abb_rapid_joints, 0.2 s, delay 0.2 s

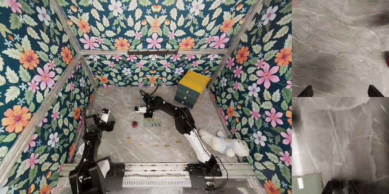R joints 40 144 124 -55 -13 -42, 395 69 15, 3 32 -95, 99 -12 -1, 20. L joints 18 59 30 -16 26 23, 294 329 124, 73 -20 -65, -26 -97 0, 69. Camera -113 62 906, 63 0 -78, 0 -100 -1
T_ROB_R: MoveAbsJ [39.7,144.4,123.5,-55.5,-12.6,-41.9], vmax, fine, tool0;
T_ROB_R: g_MoveTo 20.3;
T_ROB_L: MoveAbsJ [18.3,59.3,29.6,-15.7,25.9,23.1], vmax, fine, tool0;
T_ROB_L: g_MoveTo 69.4;

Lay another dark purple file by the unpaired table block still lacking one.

T_ROB_R: MoveAbsJ [39.8,144.5,123.6,-54.8,-12.5,-41.8], vmax, fine, tool0;
T_ROB_R: g_MoveTo 19.2;
T_ROB_L: g_MoveTo 69.7;
